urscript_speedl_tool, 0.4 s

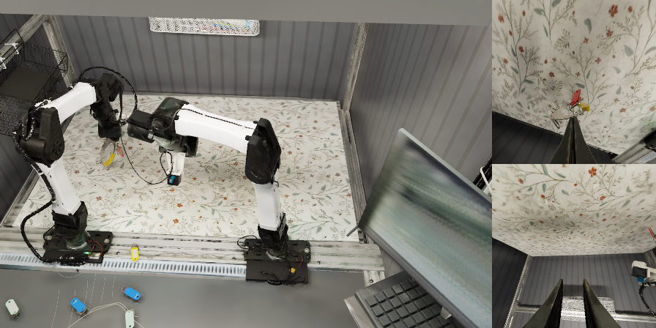R -175 796 808, 12 80 59, -98 2 18, 29. L -447 910 967, 0 99 16, 22 15 -96, 2. Camera 1045, 0 73 68, 100 0 0

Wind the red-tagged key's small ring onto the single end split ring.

speedl(in_tool([0.000, 0.000, 0.000, 0.00, 0.00, 0.00]), a=5) # right
rq_move(175) # right
speedl(in_tool([0.021, 0.006, 0.022, -0.03, 0.06, -0.01]), a=5) # left
rq_move(255) # left
